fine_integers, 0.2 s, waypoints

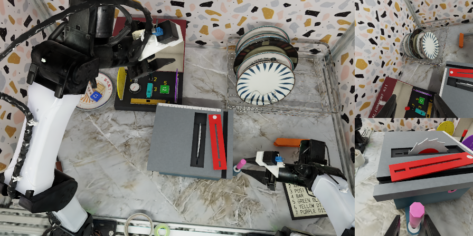R 215 -182 119, 20 91 -37, 98 -22 1, 30. L 369 72 443, 52 -71 -48, -84 -32 -44, 47. Camera -7 22 887, 43 2 -90, 8 -100 1
21501,-18246,11887,-16675,-13434,-11396,2962,36864,7177,44323,18834,-16882,14739,4747

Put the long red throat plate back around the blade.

19239,-21157,12867,-17418,-12674,-9876,3094,36864,7168,44298,18826,-16892,14731,4762
